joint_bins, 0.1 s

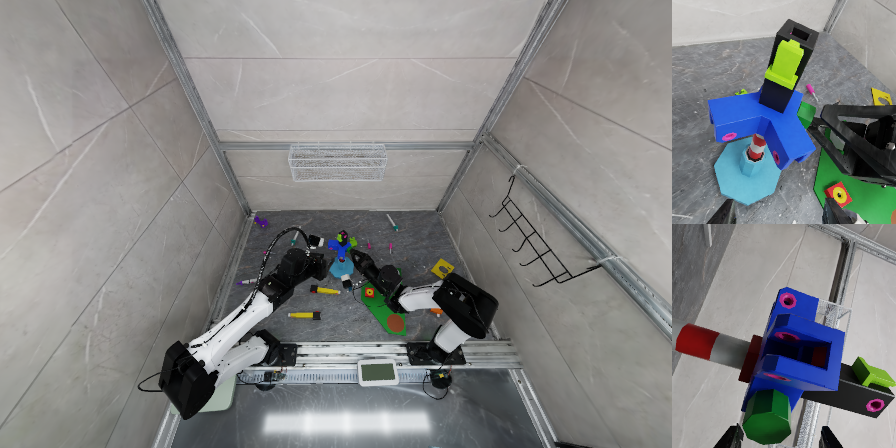R joints 46 95 28 67 9 -110, 323 -13 196, 80 60 1, -22 28 94, 45. L joints -34 57 41 -11 7 -12, 275 95 240, 67 -60 -44, -55 -79 26, 48. Camera -122 65 910, 65 -1 -76, -1 -100 0

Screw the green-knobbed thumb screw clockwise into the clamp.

128 129 129 128 128 128 124 128 128 128 128 128 128 128
